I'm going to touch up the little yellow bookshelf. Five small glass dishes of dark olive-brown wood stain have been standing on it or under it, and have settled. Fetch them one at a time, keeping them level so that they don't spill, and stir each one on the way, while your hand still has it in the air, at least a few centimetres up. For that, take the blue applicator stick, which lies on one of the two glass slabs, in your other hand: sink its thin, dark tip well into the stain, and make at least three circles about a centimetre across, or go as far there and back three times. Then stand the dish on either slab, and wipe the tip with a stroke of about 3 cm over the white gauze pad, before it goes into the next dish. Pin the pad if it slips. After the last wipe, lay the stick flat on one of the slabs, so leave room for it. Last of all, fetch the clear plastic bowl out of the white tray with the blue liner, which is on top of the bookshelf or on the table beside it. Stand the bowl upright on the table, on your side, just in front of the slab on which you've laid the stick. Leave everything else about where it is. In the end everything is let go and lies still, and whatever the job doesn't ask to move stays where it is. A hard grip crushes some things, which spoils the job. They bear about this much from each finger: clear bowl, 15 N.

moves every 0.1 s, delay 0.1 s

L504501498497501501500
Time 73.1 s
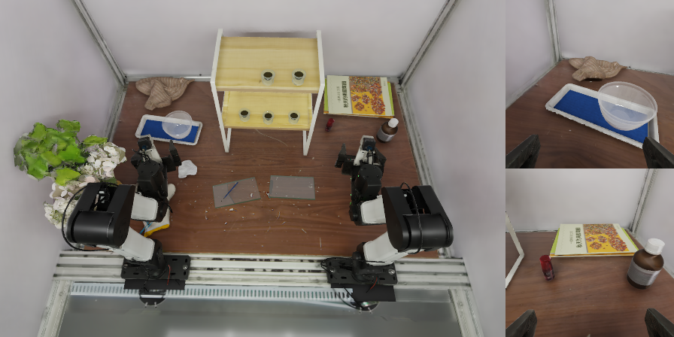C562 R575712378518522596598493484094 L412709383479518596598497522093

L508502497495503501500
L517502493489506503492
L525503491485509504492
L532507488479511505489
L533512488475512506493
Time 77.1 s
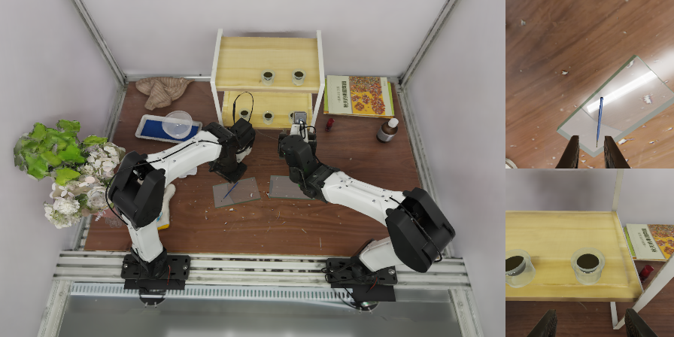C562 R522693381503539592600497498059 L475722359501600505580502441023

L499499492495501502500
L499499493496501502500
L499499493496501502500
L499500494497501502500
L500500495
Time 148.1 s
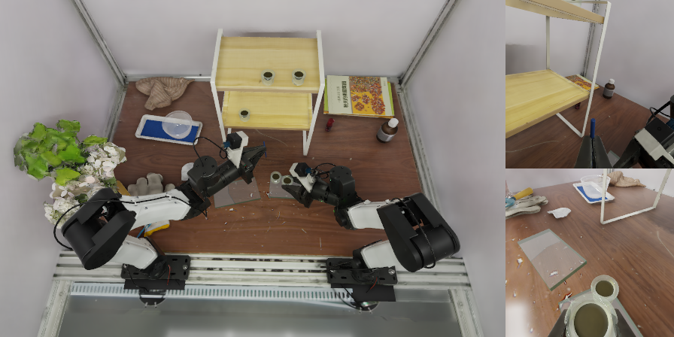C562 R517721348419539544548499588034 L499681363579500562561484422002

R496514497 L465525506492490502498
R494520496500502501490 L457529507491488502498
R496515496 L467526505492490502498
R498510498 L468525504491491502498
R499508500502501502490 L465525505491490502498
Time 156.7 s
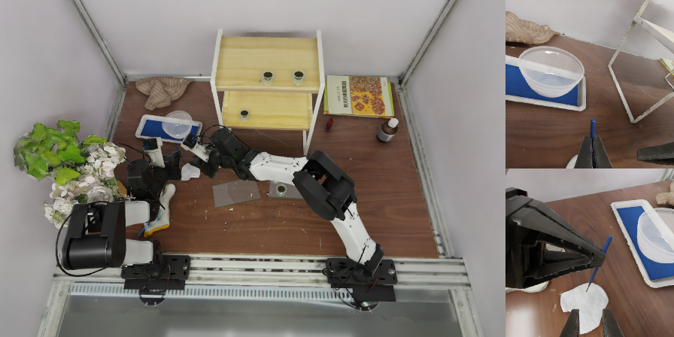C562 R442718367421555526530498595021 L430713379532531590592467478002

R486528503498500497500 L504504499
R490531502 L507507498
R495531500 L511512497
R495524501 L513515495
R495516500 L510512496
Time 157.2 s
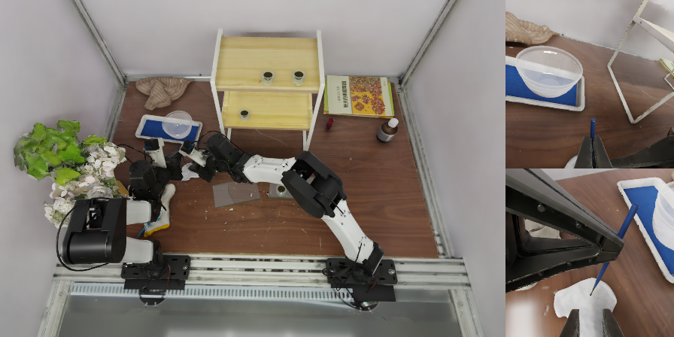C562 R440728368422558525530499595021 L432715379532530590592467478002

R496514500 L507509497
R497515499 L505507498
R498518498 L506508497
R500519498 L505507497
R501521497 L505508497
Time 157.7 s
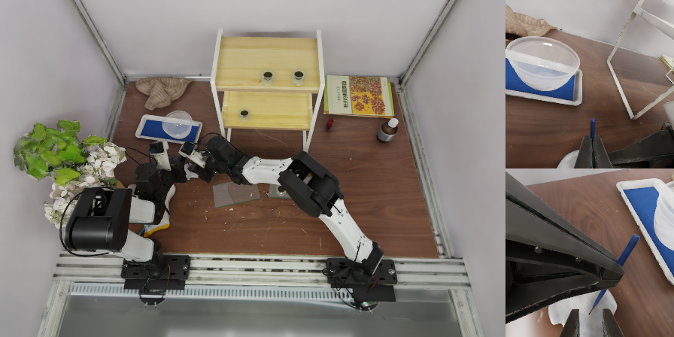C562 R439729368421556526530498595021 L434717378532530590592467479002

R501522497 L505510497
R501520497 L505510496
R501519496 L504508496
R501517496 L504506497
R501515497 L504507497
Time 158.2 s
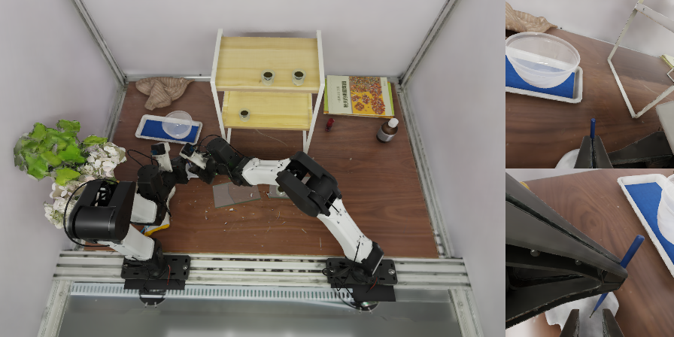C562 R439732368421556526530498595021 L434719379531529590592467479002

R501515497 L504507496
R501516497 L504504496
R501516496 L504504496
R501514496 L504505496
R501508497 L503505496
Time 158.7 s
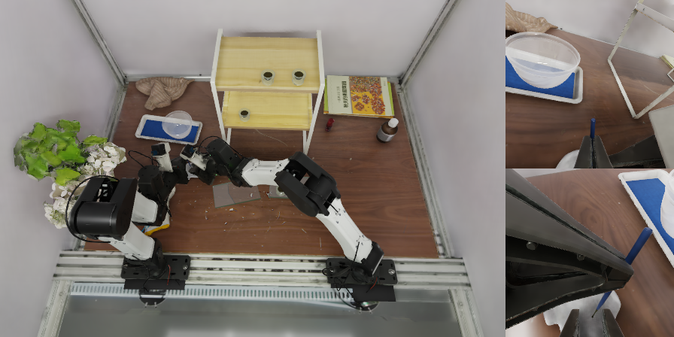C562 R439734368421556526530499595021 L434720379531529590592467479002

R501504499 L503505497
R501504499 L501504498
R501504499 L501503499
R501504499
R501503499
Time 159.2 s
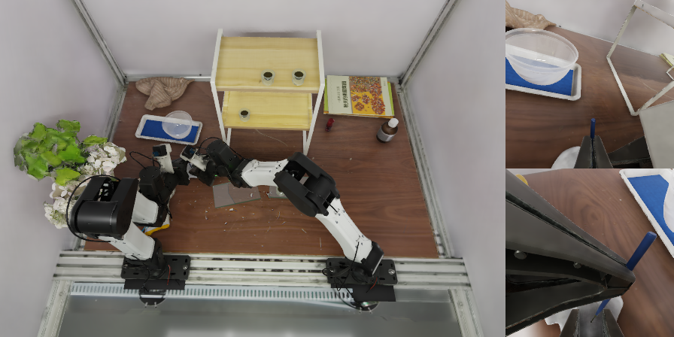C562 R439735368422557526530499595021 L435721378532530590592467478002

R501503499
R501503499
R501503499
R501503499
R501503499
R501503499
R501503499
R501502499
R501502499
R501502499
R501502499
R501502499
R501502499
R501502499
R501503499
R501504499
R501504499 L499501500
R501505499 L498500500500499500498
R501505499 L493500501500497500498
R501505499 L489501501500496500498
R501505499 L484501502500495500498
R501505499 L480501503500493500498
R501505499 L478501503500493500498
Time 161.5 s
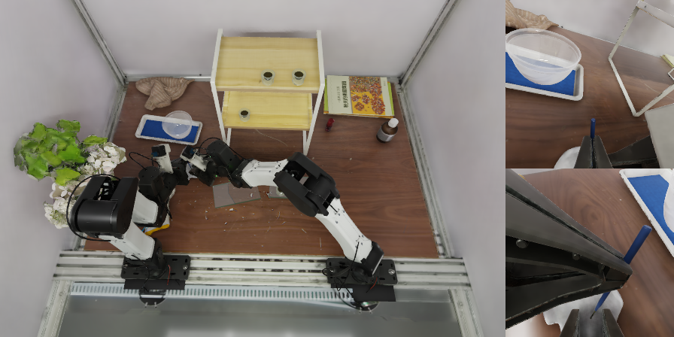C562 R439735368421556526530499595021 L433721378530530591592467480002

R501505499 L478501502500493500498
R501505499 L481500502500494500498
R501504499 L485500501500495500498
R501504499 L490494501500497501498
R501504499 L493489501
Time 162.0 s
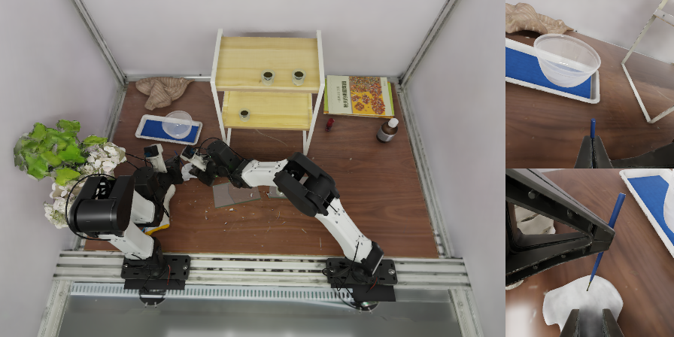C562 R439735368421556526530499595021 L428721379524530592593466486002

R501498499 L494478501
R501492499 L494468502
R500479499 L494467504
R499467499 L495473505
R499453500 L495488504
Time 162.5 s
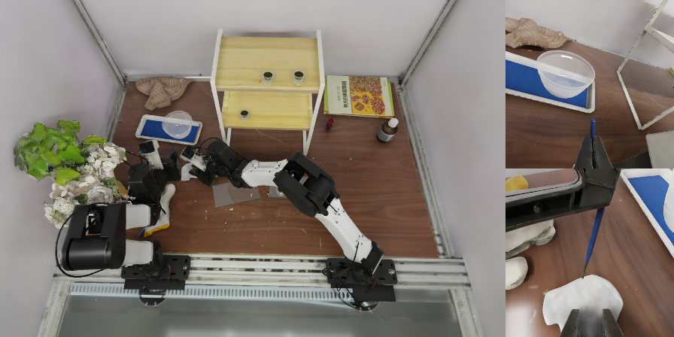C562 R439735368422557525530499595021 L427711378524528593593467486002

R500441500 L495495503
R504431500502500502500 L496493504
R505420502504501505500 L495488506503498500498
R501421506507501509500 L495484507505498501498
R496425509508501511500 L495482508506498501498
